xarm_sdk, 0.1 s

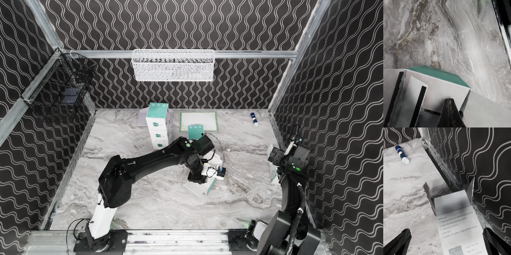R 301 -476 161, 65 -37 -66, -49 -87 0, 92. L 216 -113 110, -16 -38 -91, -96 28 5, 0. Camera -123 -47 895, 63 -1 -78, -1 -100 1
right.set_servo_cartesian([300.7, -476.3, 160.7, 179.7, -48.8, -29.2])
right.set_gripper_position(850)
left.set_servo_cartesian([216.3, -113.1, 110.3, 177.0, -24.2, -104.9])
left.set_gripper_position(0)

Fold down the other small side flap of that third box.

right.set_servo_cartesian([300.6, -476.2, 160.6, 179.7, -48.8, -29.2])
left.set_servo_cartesian([222.5, -111.0, 121.4, 178.3, -23.9, -104.9])
